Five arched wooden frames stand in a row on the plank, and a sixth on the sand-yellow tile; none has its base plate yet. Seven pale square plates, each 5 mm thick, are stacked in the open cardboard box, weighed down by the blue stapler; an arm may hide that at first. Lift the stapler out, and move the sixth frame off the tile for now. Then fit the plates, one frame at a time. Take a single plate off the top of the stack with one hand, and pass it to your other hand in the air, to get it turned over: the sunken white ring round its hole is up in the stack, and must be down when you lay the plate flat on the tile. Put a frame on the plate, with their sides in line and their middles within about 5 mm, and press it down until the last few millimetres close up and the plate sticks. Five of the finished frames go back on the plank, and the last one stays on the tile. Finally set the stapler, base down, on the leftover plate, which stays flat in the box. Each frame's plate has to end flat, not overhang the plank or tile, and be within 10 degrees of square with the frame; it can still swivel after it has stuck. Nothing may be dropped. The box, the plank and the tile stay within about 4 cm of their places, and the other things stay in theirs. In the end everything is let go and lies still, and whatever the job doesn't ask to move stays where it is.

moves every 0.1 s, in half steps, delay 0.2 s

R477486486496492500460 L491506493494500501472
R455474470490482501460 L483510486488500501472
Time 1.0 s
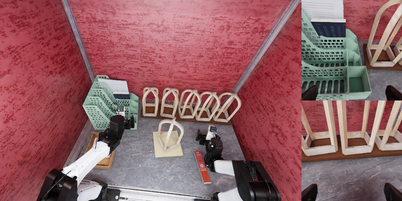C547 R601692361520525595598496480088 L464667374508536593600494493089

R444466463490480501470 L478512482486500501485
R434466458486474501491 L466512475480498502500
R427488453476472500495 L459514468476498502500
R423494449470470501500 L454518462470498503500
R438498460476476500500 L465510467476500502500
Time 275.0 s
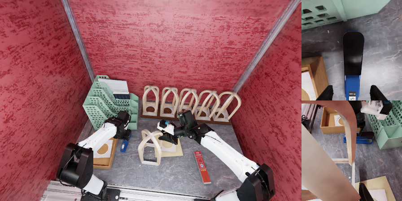C547 R517665338420559512513498599021 L461701353506597525598499480048

R555476531499486508490
R553474529499486508490
R553474527497488508490
R553476527495488509490
R551476525495488511490
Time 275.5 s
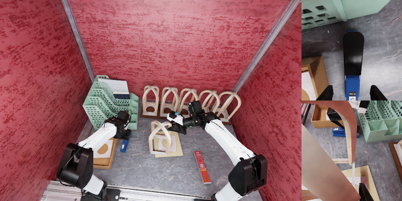C547 R530663352421560513513496599021 L461701353506597525598499480048

R548482524495488511490
R542488516493490511490
R531490507491490511490
R518490498491490513490
R507498487493492513490
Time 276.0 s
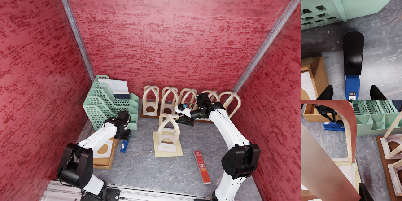C547 R543661363421560513512494599021 L461701353506597525598499480048

R500506482491492513490
R496508480491494513490
R496514478491494513490
R494518478489496513490
R492514479491496513490
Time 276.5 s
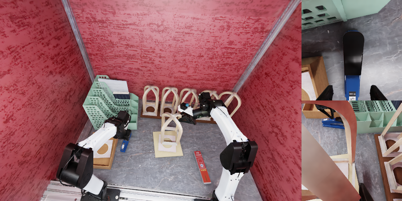C547 R546662365421560512510493599021 L461701353506597525598499480048

R490508483493496513490
R490506483495496515490
R490504483495498515490
R490500483495498513490
R491490485497498512490
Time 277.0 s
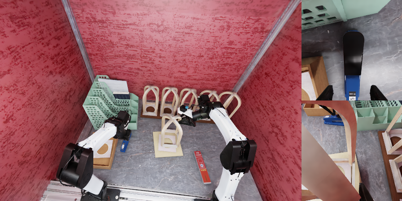C547 R547667364421561510509496600021 L461701353506597525598499480048

R491482485497498512490
R490482483497498512490
R490482483497498512490
R490482481495498513490
R492482483497498512490
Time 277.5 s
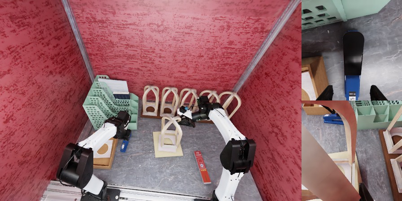C547 R546669364421561509509496600021 L461701353506597525598499480048

R495480486499498510490
R497482490501500506490
R499484494
R499490494
hold
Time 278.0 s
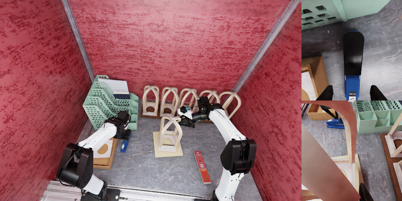C547 R545667363418556508508498600021 L461701353506597525598499480048

R500506500
R502508500
R502506502
R502506502
R502506502
R502506502
R500506502
R500506502
R500506502
R500504502
R500506502
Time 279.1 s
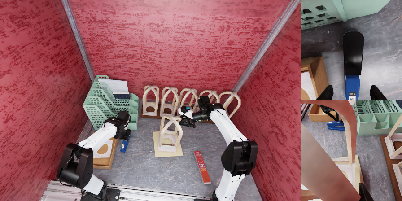C547 R545666362417556508508497600021 L461701353506597525598499480048

R500504502
R502504502
R502508502 L500528504500500500508
R502508502 L503550508500502500508
R502510502 L503566506
R502518502498500500490 L500566504
R502522502 L503552508
R502526502496500500490 L503540512
R503522506 L503536508
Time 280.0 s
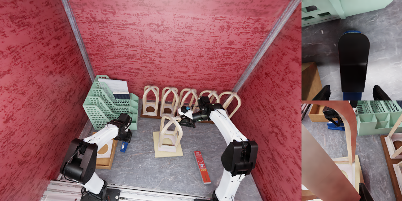C547 R545666362417556508509498600021 L461709354506597524598499479055

R503520508 L500532504
R503518508 L500526500
R501524506 L498518496
R501528506 L497514492
R501532506 L497514490
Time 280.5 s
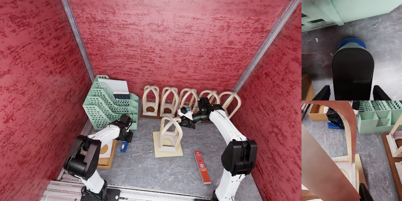C547 R546668362418556508509499600021 L462714357506596526598499479055

R501530506 L497514488
R501522508 L497514488
R501516508 L497512488
R501512508 L497508494
R501512506 L500502498
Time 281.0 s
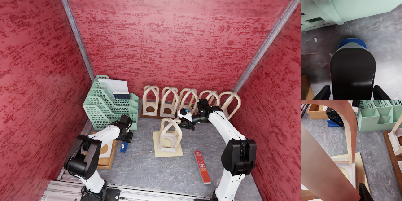C547 R546672362418556507509500600021 L462715356506596526598499479055

R501512506 L500500500
R500510504
R500508502
hold
hold
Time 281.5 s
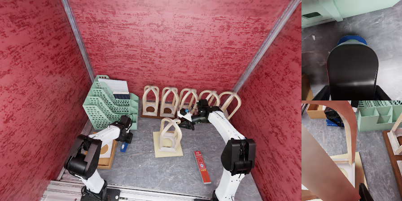C547 R546673362418556507509500600021 L462715356506597525598499479055

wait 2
R500504496
R501508492502500502490
R501510494
R499506494
R506514495503500492490
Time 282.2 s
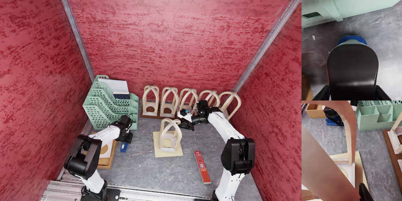C547 R546675362417555508509500600021 L462715356506597525598499479055

R512528497502500484490
R518540498500500478490
R524554500499502472490
R522552500499502472490
R522552500500502474490
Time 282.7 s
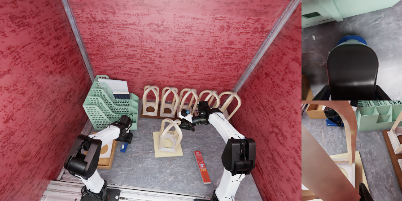C547 R547675362416554508509500600021 L462715356506597525598499479055

R522550500500502474490
R522550500500502474490
R512530497499500484490
R502508496499500494490
R493484493500498502490
R487462491501498510490
R491456493501498508490
R493450495500498504490
R496452496502500500490
R500460496502500496490
R499474494
R501478494
R500482496
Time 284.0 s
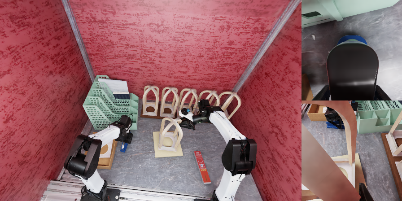C547 R547671362416554508509499600021 L462715356506597525598500479055

R500482498
R500484498
R500484498
R500486498
R500488498
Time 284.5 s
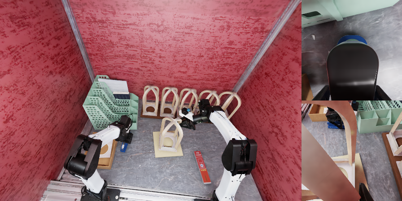C547 R547670362416554508509500600021 L462715356506597525598500479055

R500492498
R498492498
R498494498
R498494498
R498494498
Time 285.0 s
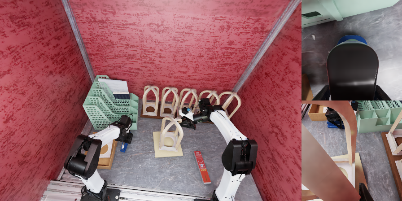C547 R547669362417555508510500600021 L462715356506597525598500479055

R498494498
R498494498
R498494498
R498494498
R498494498
R498496498
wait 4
R500512500 L500500500500500500460
R500524500 L500500500500500500460
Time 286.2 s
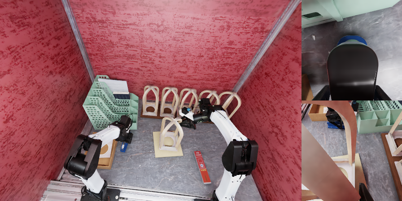C547 R547669362417555508509499600021 L462715356506597525598500479055

R500526500 L500500500500500500464
R500528500 L500500500500500500477
R500520502 L500500500500500500477
R500516502 L500500500500500500477
R500516500 L500482498
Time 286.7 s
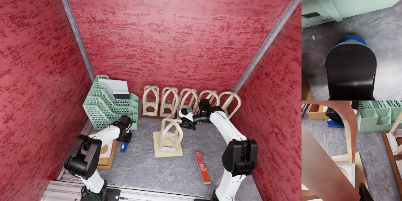C547 R547671362417555508509499600021 L462715356506597525598499479024

R500516500 L500462498
R500516498 L495434492
R500516498 L493408493504496500490
R500516498 L493398489506496497490
R500514498 L481408470504490498490
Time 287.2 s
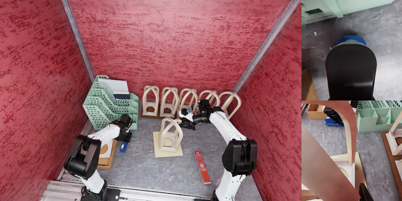C547 R547672362417555509509498600021 L462712355505597522598500479024

R500514500 L467428447502484500490
R500514498 L455444432498478500490
R500512498 L436458438498478500490
R500510500 L419474445498480502490
R500506502 L411486452498484502490
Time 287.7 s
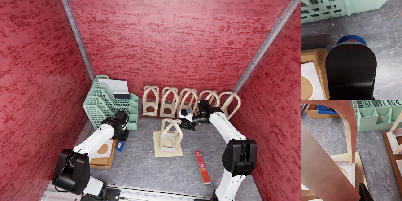C547 R547673362417555508509499600021 L458696349506597525599498484024

R500504502 L412492462500490502490
R500506500 L415492472502496502490
R500506500 L418492480504500502490
R500506498 L418498488504502502490
R500506500 L419504492504504502490
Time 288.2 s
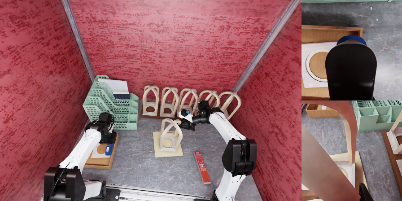C547 R547674362417555509509498600021 L439693342501597524600500499024

R500506500 L433508496504506500490
R500506500 L452530501504508500490
R500506500 L470550505504510500490
R500506500 L485564507504508500490
R500506500 L491562511506506499490
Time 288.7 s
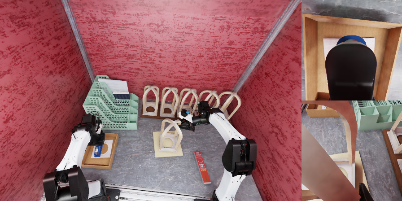C547 R547674362417555508509499600021 L424695340499597524600500503024

R500504500 L494536519510506501490
R500504500 L494528523512504501490
L496526520512504501490
L498532516510502501490
L497526510506502499490
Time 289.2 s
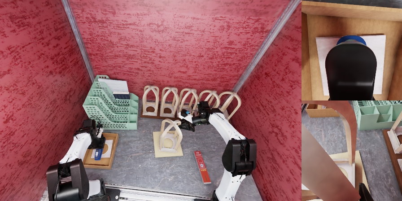C547 R547675362417555508509499600021 L423705339500597522600500501024

L497520512508502499490
L497516514508502501490
L499520510508502501490
L499522508506502499490
L499522508
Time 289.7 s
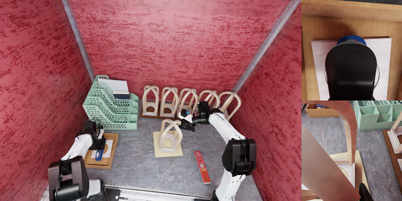C547 R547675362417555508509499600021 L423710340500597523600500500024

L499518508506502499490
L499512508506502499490
L499508508506502499490
L499506508506502499490
L501504506
